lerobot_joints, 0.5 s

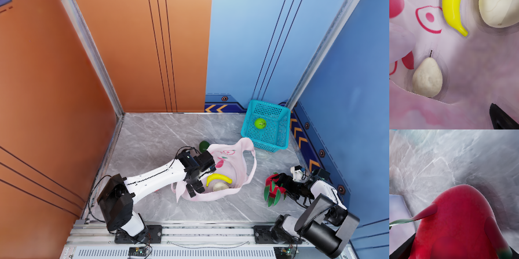R joints -41 72 32 -43 -36 -8, 211 -358 56, 47 37 -80, -38 -74 -56, 84. L joints -55 91 71 -64 -7 11, 192 75 124, 16 -2 -99, -89 -44 -13, 92. Camera -124 66 905, 63 -1 -78, 0 -100 1
{"right_j1.pos": -41.3, "right_j2.pos": 71.9, "right_j3.pos": 32.0, "right_j4.pos": -43.2, "right_j5.pos": -35.6, "right_j6.pos": -7.9, "right_grip.pos": 88, "left_j1.pos": -54.5, "left_j2.pos": 90.5, "left_j3.pos": 71.2, "left_j4.pos": -64.2, "left_j5.pos": -6.5, "left_j6.pos": 10.7, "left_grip.pos": 97}

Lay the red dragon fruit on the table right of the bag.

{"right_j1.pos": -41.3, "right_j2.pos": 72.5, "right_j3.pos": 31.5, "right_j4.pos": -43.0, "right_j5.pos": -39.7, "right_j6.pos": -8.4, "right_grip.pos": 82, "left_j1.pos": -54.5, "left_j2.pos": 90.5, "left_j3.pos": 71.2, "left_j4.pos": -64.1, "left_j5.pos": -6.7, "left_j6.pos": 10.7, "left_grip.pos": 98}
